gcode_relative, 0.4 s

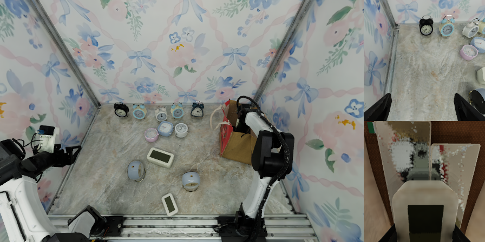R 404 -363 62, 7 -5 -100, -26 -96 3, 52. L 244 410 261, 80 -6 -60, -7 -100 0, 81. Camera -46 -48 796, 63 0 -78, 0 -100 0

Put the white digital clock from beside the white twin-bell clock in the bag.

T1 G91 G1 X-0.3 Y0.3 Z-8.8 A-0.1 B0.0 C0.4 S29.7
T2 G91 G1 X0.0 Y0.0 Z0.0 A0.0 B0.0 C0.0 S80.5
